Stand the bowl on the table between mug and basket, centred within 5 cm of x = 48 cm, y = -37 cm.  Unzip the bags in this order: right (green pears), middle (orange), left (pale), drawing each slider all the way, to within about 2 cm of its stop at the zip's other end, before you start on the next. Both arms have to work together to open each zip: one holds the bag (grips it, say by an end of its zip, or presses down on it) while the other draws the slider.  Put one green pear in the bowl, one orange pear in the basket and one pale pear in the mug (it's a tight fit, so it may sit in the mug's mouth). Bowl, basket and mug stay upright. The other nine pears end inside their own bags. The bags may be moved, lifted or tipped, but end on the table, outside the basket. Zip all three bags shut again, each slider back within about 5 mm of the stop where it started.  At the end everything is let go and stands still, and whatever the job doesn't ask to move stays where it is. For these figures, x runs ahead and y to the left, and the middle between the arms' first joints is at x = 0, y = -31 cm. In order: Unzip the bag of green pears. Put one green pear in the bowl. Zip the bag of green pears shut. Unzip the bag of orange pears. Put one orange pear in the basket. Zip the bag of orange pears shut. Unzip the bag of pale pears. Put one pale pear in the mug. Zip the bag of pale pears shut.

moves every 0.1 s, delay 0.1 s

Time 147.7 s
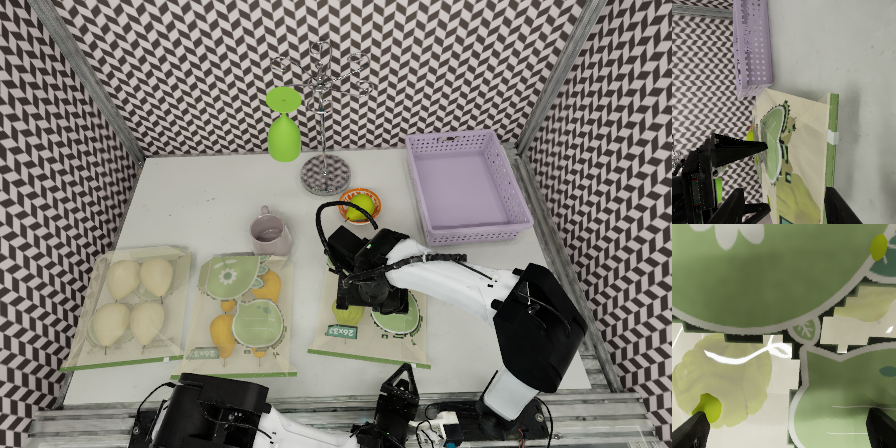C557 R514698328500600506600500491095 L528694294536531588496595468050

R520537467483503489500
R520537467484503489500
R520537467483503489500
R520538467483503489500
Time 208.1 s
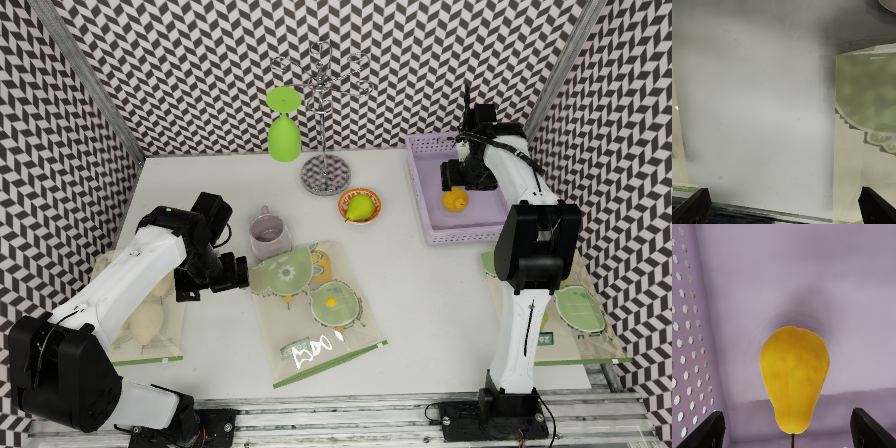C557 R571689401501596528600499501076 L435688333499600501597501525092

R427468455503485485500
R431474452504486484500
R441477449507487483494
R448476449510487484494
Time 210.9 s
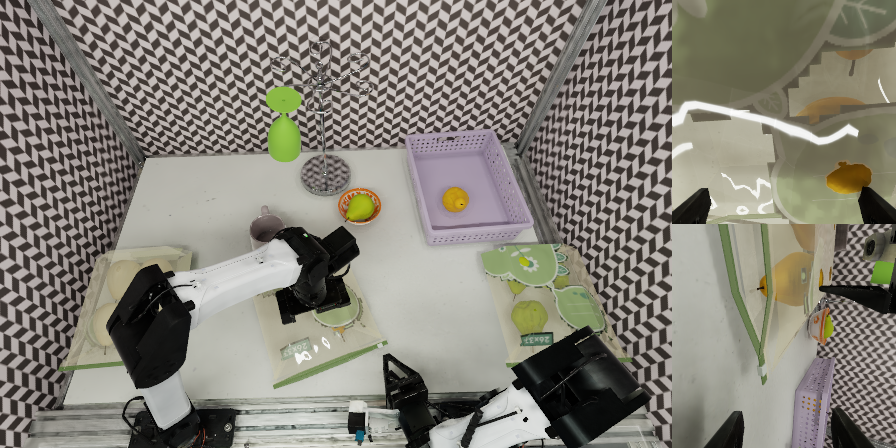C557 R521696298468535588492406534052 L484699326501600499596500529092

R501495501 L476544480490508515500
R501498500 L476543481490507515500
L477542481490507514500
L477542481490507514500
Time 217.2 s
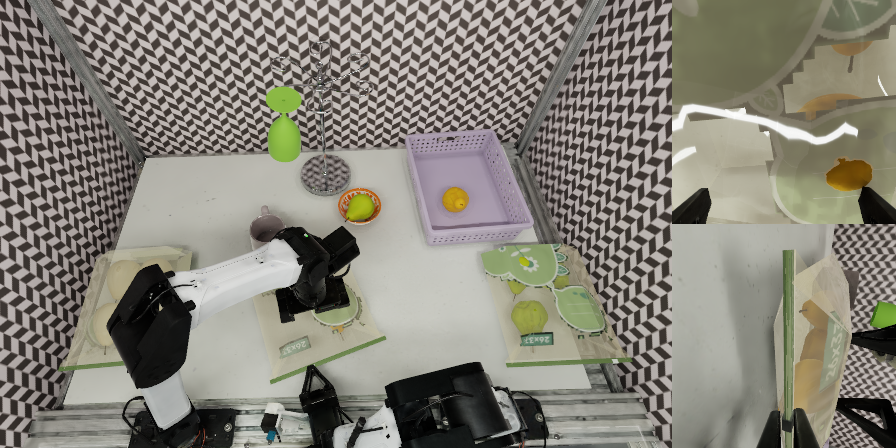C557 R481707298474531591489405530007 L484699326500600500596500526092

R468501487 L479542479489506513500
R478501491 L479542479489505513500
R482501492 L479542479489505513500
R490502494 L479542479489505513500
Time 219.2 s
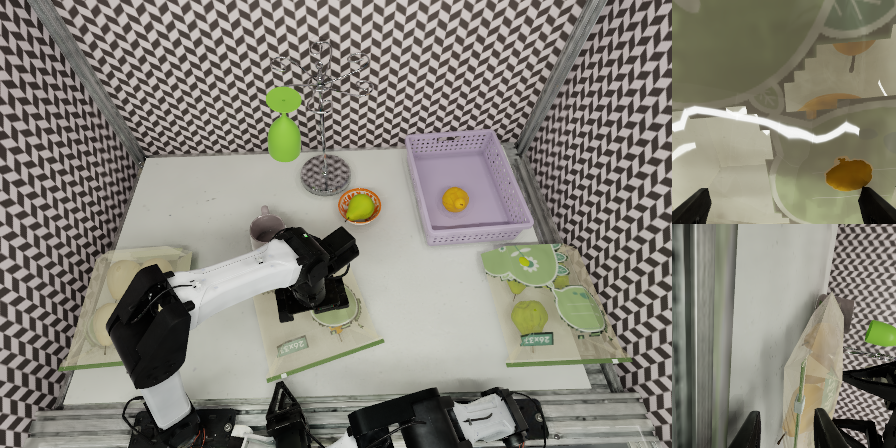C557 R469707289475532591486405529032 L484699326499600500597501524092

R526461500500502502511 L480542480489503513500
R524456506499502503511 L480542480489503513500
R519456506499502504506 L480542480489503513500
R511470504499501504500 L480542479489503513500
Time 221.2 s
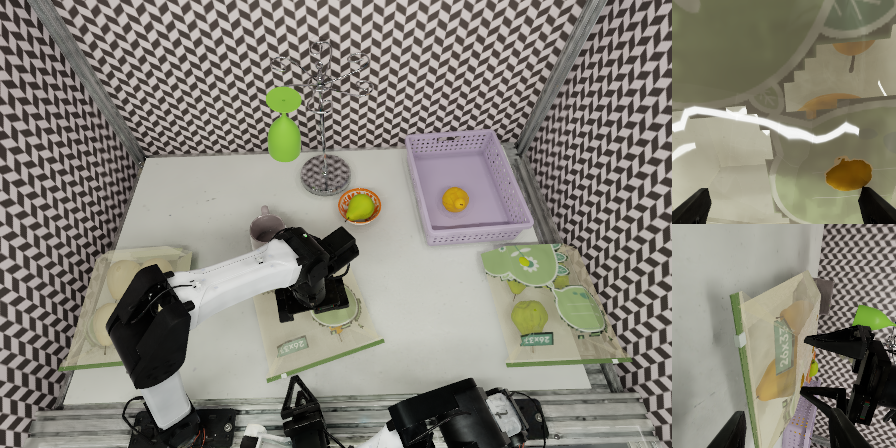C557 R478694289476532592489405530049 L484699326499600500597501524092

R494491511488505501500 L500473500
R486482521474508503510 L486471512500503500500
R478473529464510505510 L470476521499504500500
R471471533456506506513 L445484532498505501500
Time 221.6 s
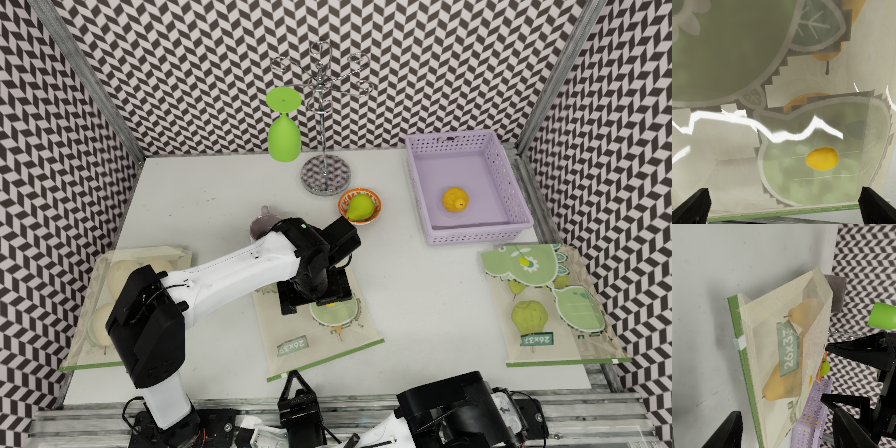C557 R476692292480544588491410543056 L484693329502600501597498524092

R467476530452499505508 L433484538499506500500
R463489526451489504512 L427482536500509498500
R457497523451482504509 L425483532500511498500
R454505525452476507513 L423485524500513498500
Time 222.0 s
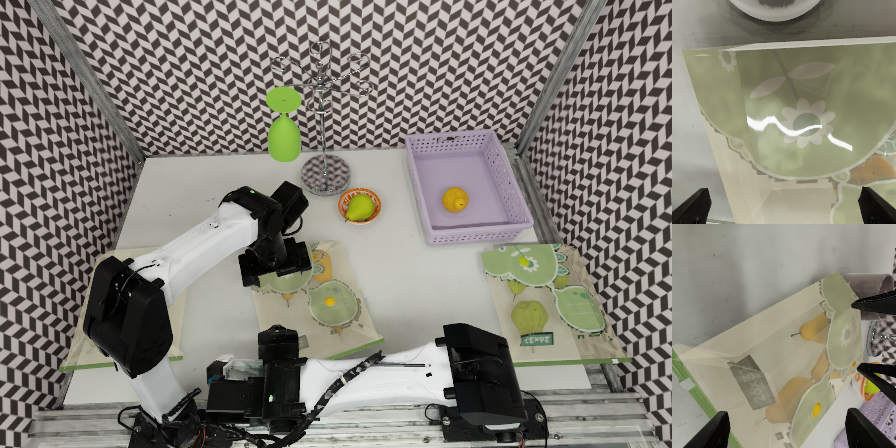C557 R467683306481577562502438578072 L462690344501600500596499528092

R449511526454471510509 L421487518500514498500
R451526530457467513513 L421487510500514497500
R455534533459466516509 L420486504501514497500
R464530526467470517508 L420487495501514496500
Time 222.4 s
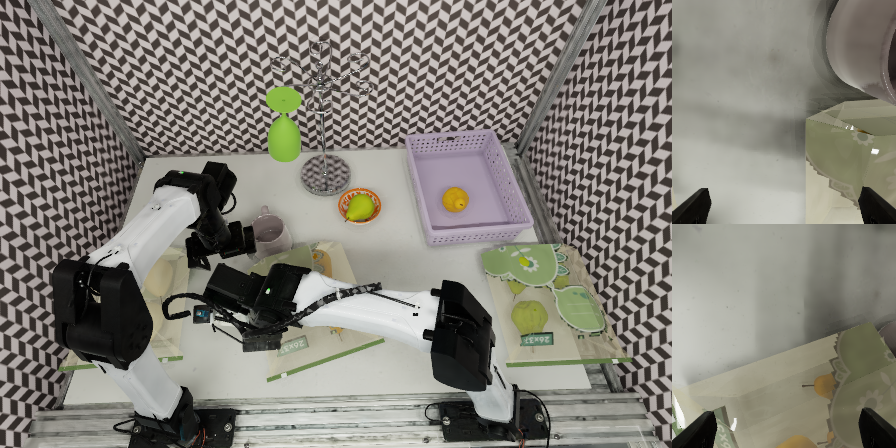C557 R456685321467592520491476597088 L433689351503600498596498526092

R470519518474474519500 L421488489502515496500
R477515502484480516500 L423490481502515496500
R480515492490485513500 L425491475502515495500
R483526491495489510500 L429493466503515495500
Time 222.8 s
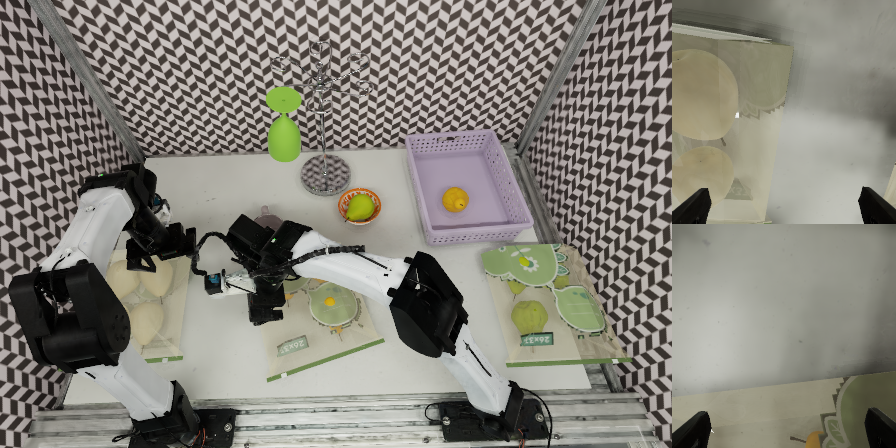C557 R451694330457590491477498597093 L404687349506600497597495524092

R487541495497493507500 L432494461503515495500
R488544498498495505500 L440496456504515495500
R486540501499496506500 L447497453504515495500
R485525502499496507500 L462498458505514495500
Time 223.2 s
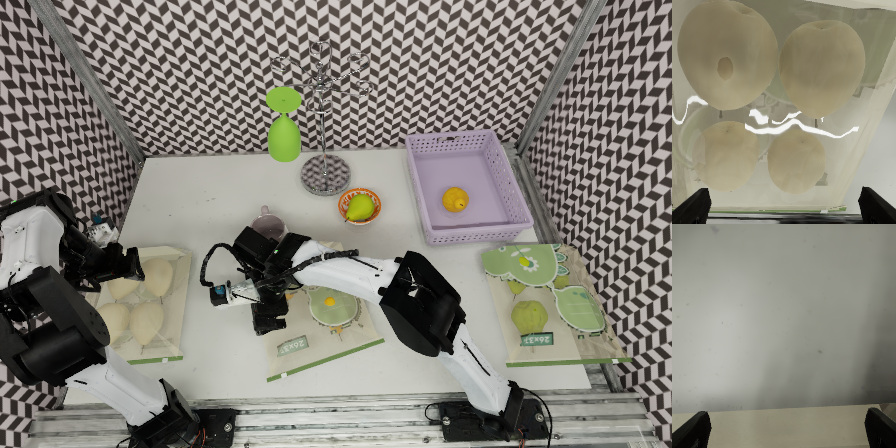C557 R451704328456589487473501596093 L378687336509600499597491521092

R488515501499496506500 L475499465504513495500
R502512501499498501500 L494499480504512496500
R514511502499499498500 L505499491503511496500
R536511503500502493500 L511499497502509497500
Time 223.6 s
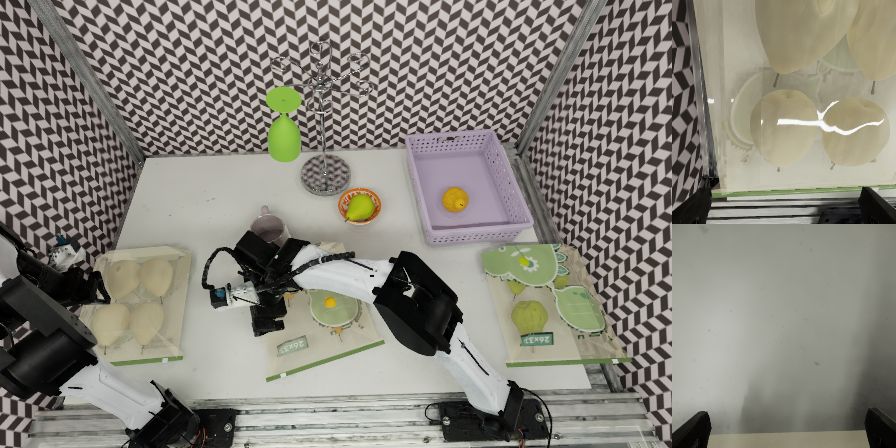C557 R449707328453587487472499596093 L366687325511599501598489516092

R554505505502505489500 L511498498502506497500
R566498508503508487500 L510498498502505498500
R568493512504510487500 L510498498501504498500
R563492512505510488500 L509497499501503498500
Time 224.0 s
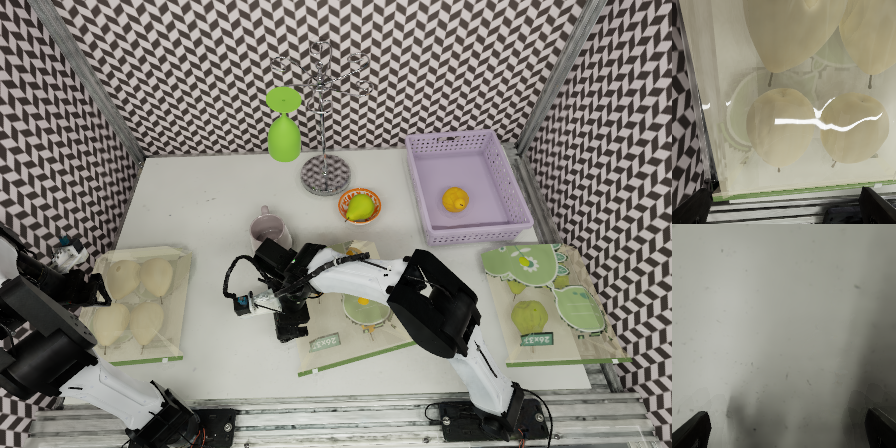C557 R466711326465593489476502597093 L367688325513599501599487511092

R559494510504510489500 L505496500
R554496510503509490500 L504498501
R552497511502508490500 L502499500
R551498510502505491500
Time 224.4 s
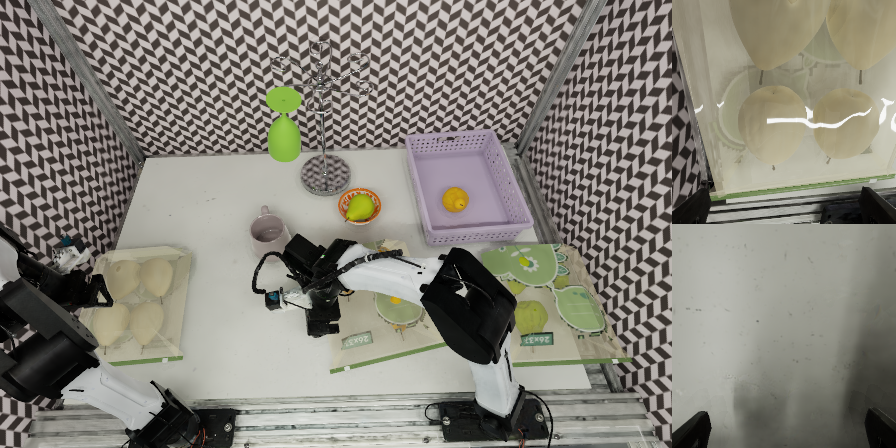C557 R485709329476597496486501599093 L369687325514599502599486509092

R550497508502503491500
R550497505502501491500
R549497505502499491500
R544497504501498492500
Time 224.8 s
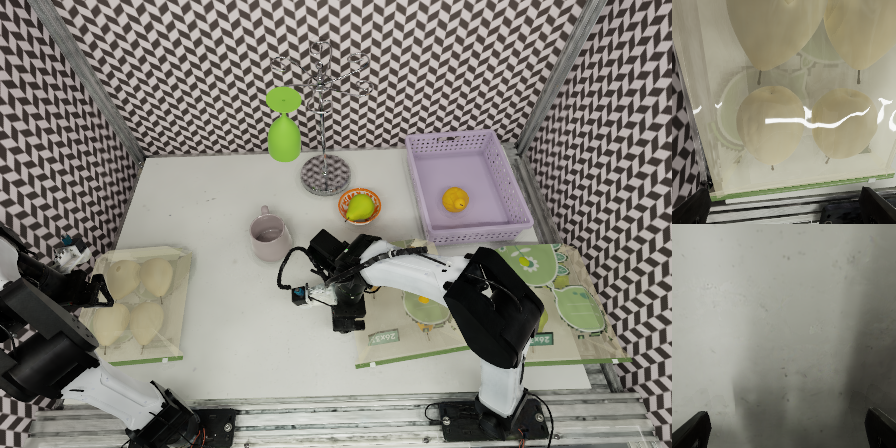C557 R500709331487599499491500600093 L369687325514599502599486509092

R539498503501498493500
R524498502500497496500
R513498501500497498500
R503485502
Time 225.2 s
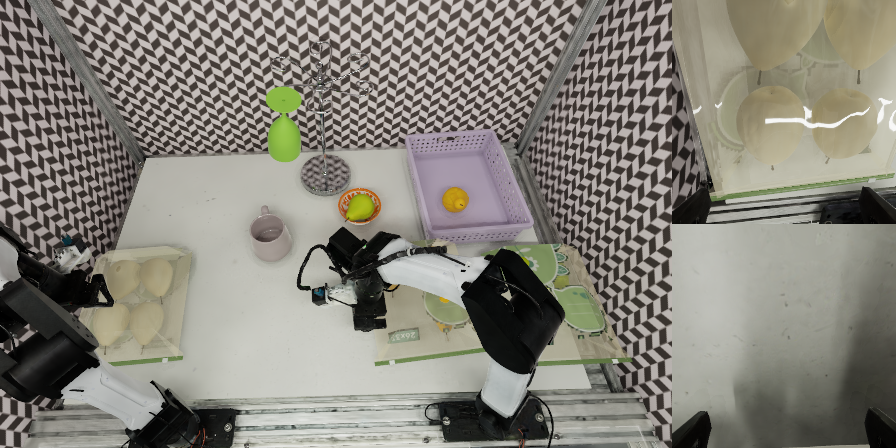C557 R511709331494600500491500600093 L369687325514599502599486509092

R500473502
R497461503
R494454504501499503500
R496466502
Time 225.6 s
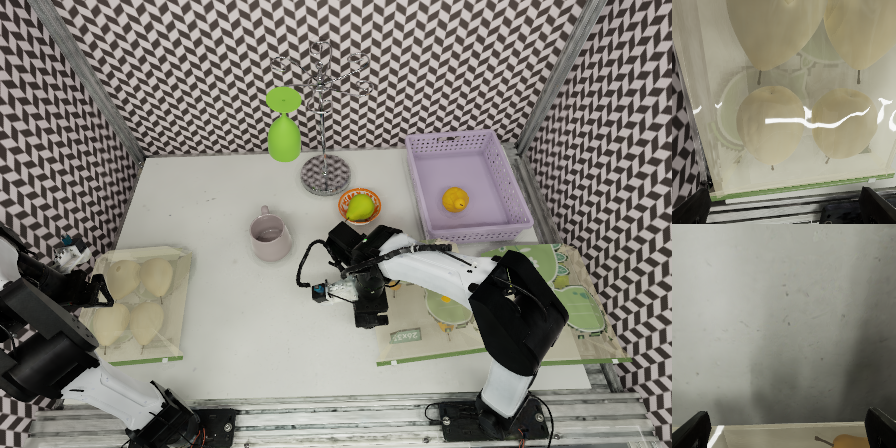C557 R511703332495600500491499600093 L369687325514599502599486509092

R500481499
R502492498
R500495500
R498495502
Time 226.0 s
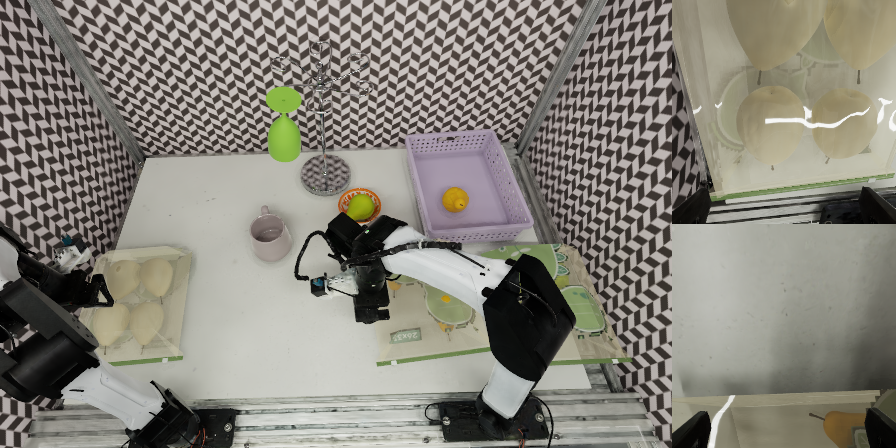C557 R512697332496600500491500600093 L369687325514599502599486509092

R496496503
R496498502
R496498501
R497499501
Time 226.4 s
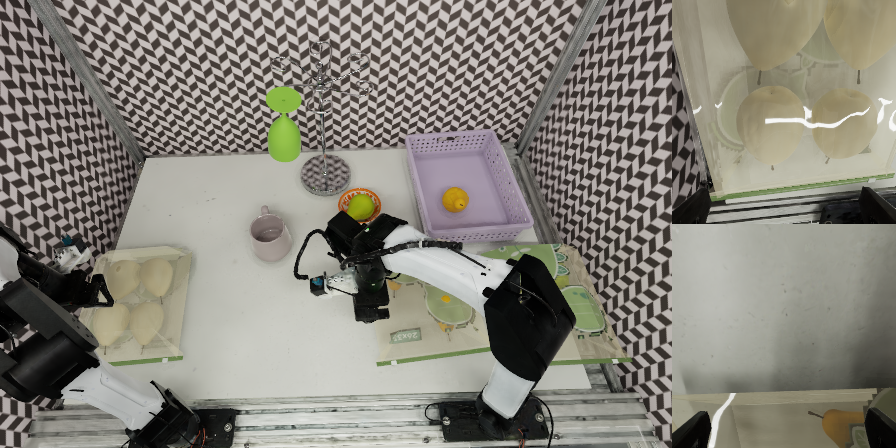C557 R511696332495600500490500600093 L369687325514599502599486509092

hold
hold
hold
hold
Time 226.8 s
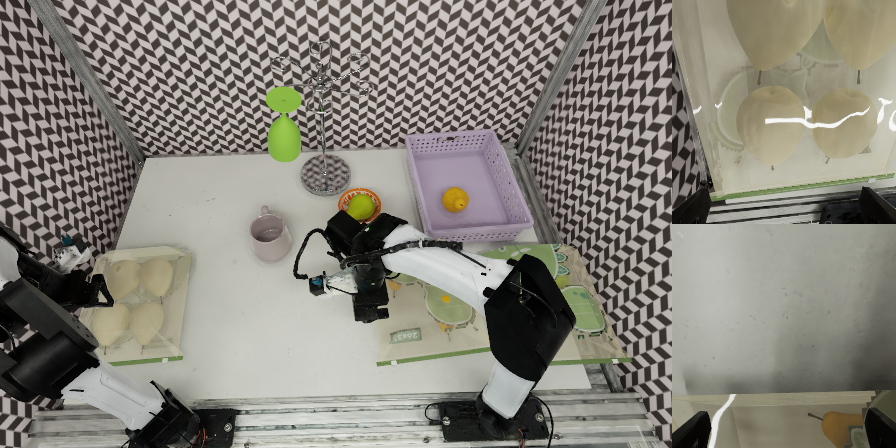C557 R511696332494600500489500599093 L369687325514599502599486509092

R493502505503506503500 L501513499
R486503509505513507500 L501525497500498500500
R476505514507523512495 L500535498
R470508516508530517495 L495537503502498502500
R463508518507537522492 L491532507503499504500
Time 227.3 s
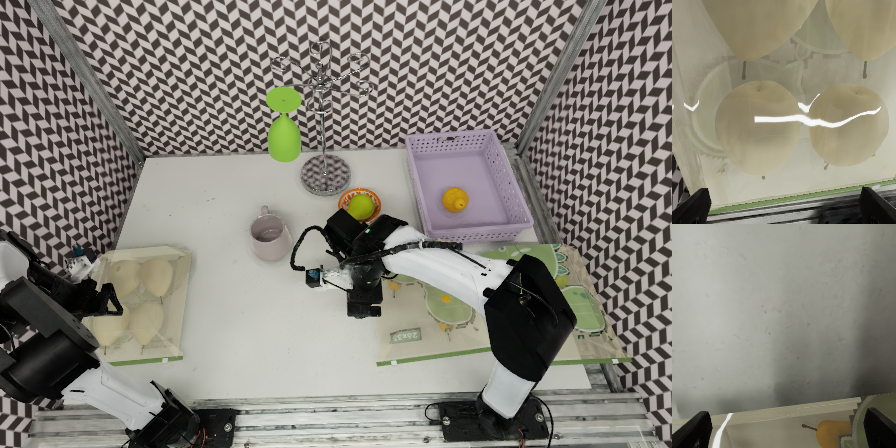C557 R507697335487599505502495600091 L372694322517598499598483510092

R456506519507540526495 L490529508503499504500
R451502519505542531492 L491521508503499503500
R450499519503543534495 L495517506
R450496518500543536492 L506515504501494499500
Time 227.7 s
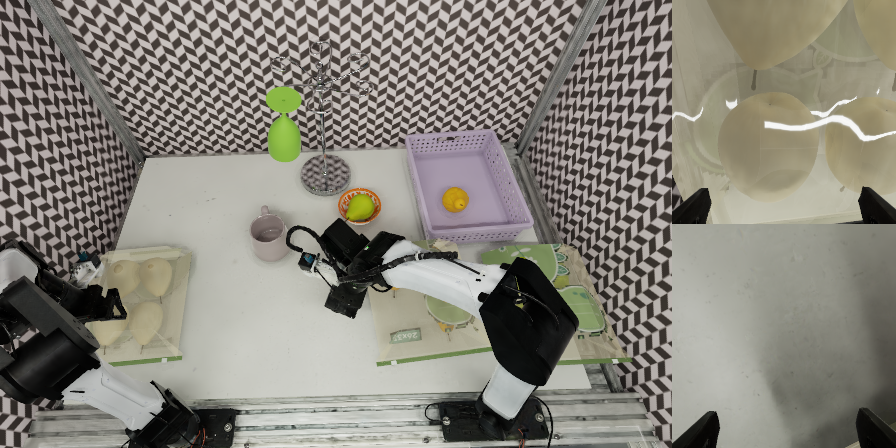C557 R497701338472594517538495592081 L370699322513599501599487510092

R450492518498543538495 L516514503501489498500
R452490515494541540492 L528514502501482498500
R455490512491539542495 L536514501500478497500
R459490508488537542492 L540514501499475496500
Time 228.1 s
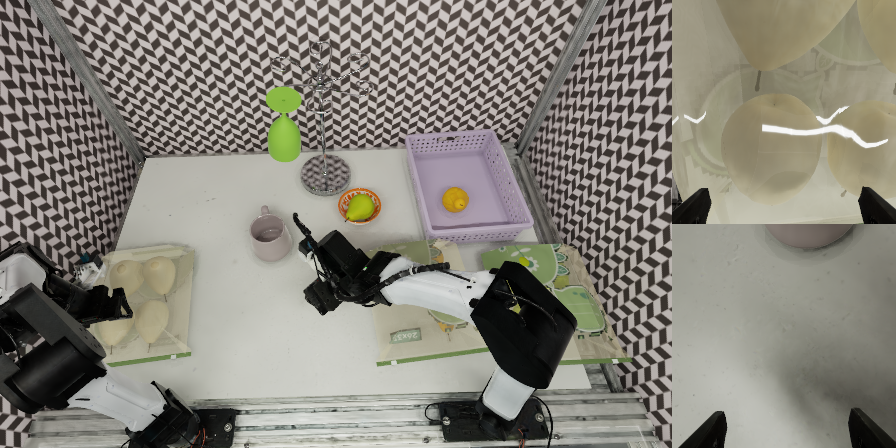C557 R485701341452583529570515570072 L375699322511599505597488519092

R460489505486535543495 L540515500499472496500
R462489502483532544493 L541515500498471496500
R465490500481530544495 L542515499498470495500
R471491496477528544492 L543515499497470494500
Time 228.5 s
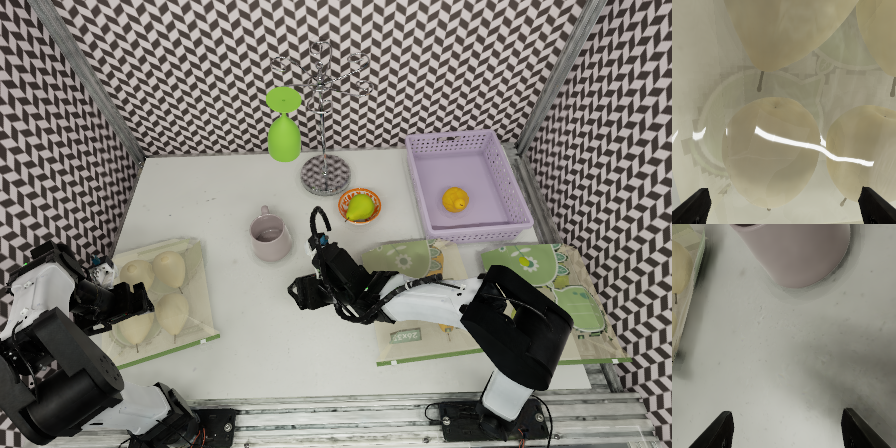C557 R476699341435567537576551541063 L386699324508599511591488539092

R474488493476525545494 L543515497496469493500
R478485491475522544493 L545515496495469492500
R481484490474520543495 L546515494494468492500
R485484490477516538495 L548515493494468490500
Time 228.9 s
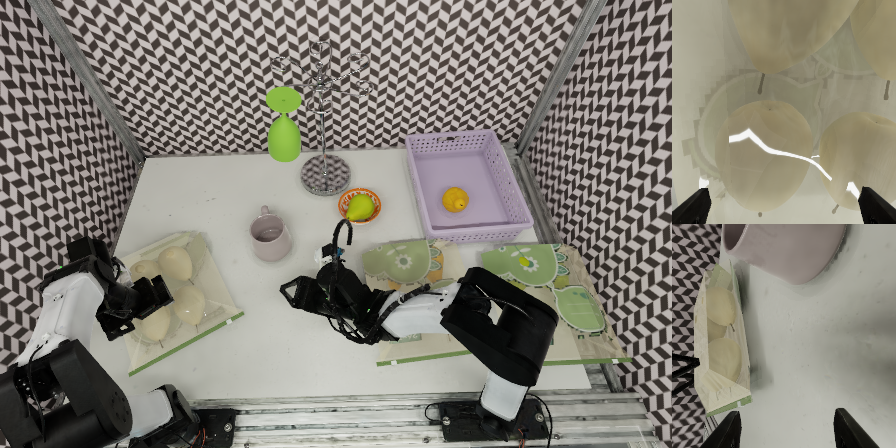C557 R470699338423550540557582507054 L397699326503598517580487559092

R488485491480512533500 L549516492493468490500
R492488494487508523500 L549516492493467489500
R494491497493505516500 L549516492493467489500
R496495498497503509500 L544517492493469490500
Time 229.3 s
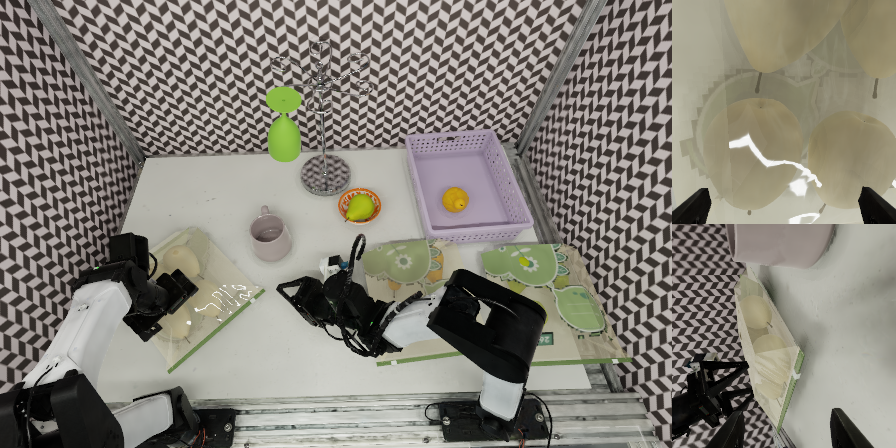C557 R467695335416536541533593485051 L410699328501598521563484576092

R498500497499502506500 L539517491492471490500
R499504497499502503500 L526516491492477492500
R500505497 L515516492493484493500
R500505497 L508506493493489495500
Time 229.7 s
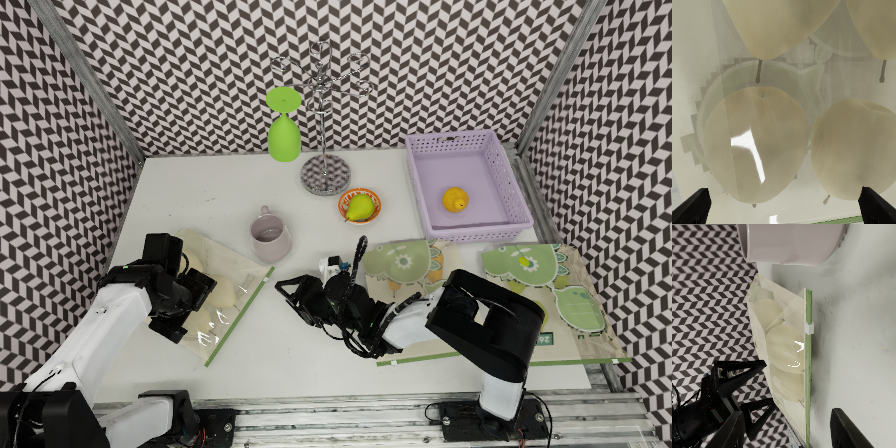C557 R466694335415533541528594483051 L420700328502598520545481587092

L506497494494494496500
R501499502 L509490502492501498500
R501499503 L511483512490507501500
L514486526489514505500
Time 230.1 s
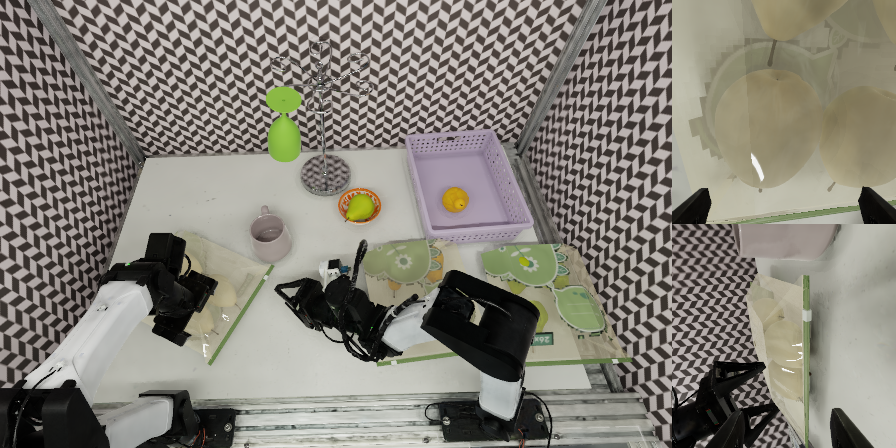C557 R466695334415532541526595482051 L423698327505599514540485590092

L515493532487518508500
L509508521489515507500
L501517512492510507500
L493524494492505506500
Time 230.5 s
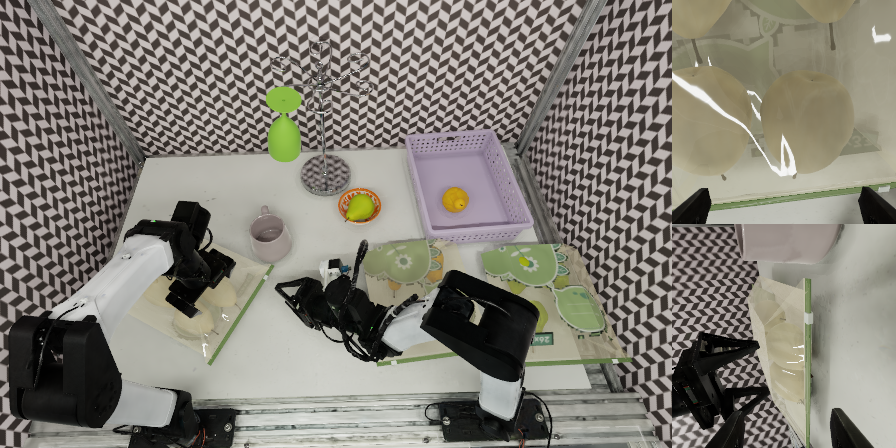C557 R466694335415531542526595482051 L429697336504600503553495584092

L492528486490503506500
L491533479486503506500
L490538472482503506500
L490537473483502506500
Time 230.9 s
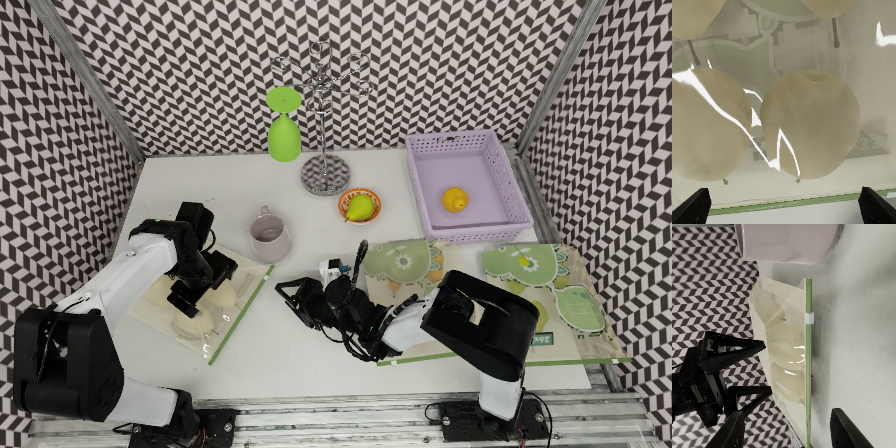C557 R466694335415531542526595482051 L429698336502600502555497583092

L490535475484502505500
L491533476485502505500
L491534476485502505500
L491533476485502505500
L491533476485502505500
L491533475485502505500
L491533476485502505500
L491533476485501505500
R493499510500495500500 L491534476485501505500
R487499520500491500500 L491533476485501505500
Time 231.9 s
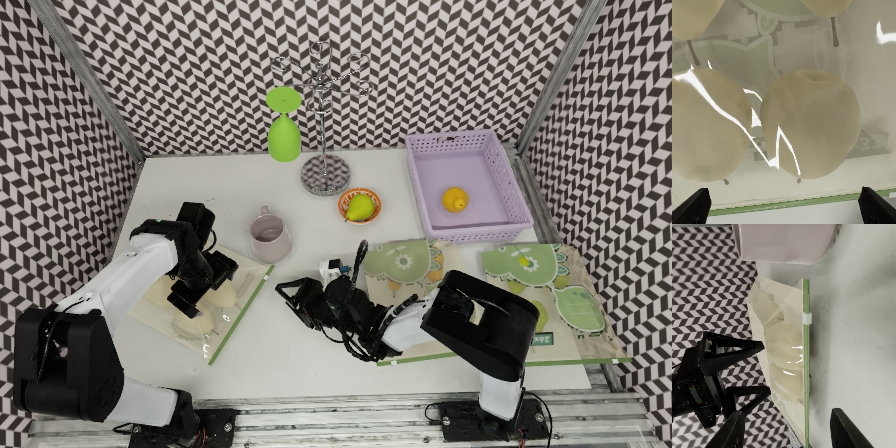C557 R466695334415532542527595482051 L429698336502600502556497583092

R479496528501487500500 L491533476485501505500
R477492531501485501500 L490533476485501505500
R482492516501487501500 L491533476485501505500
R488495502500490501500 L491533476485501505500
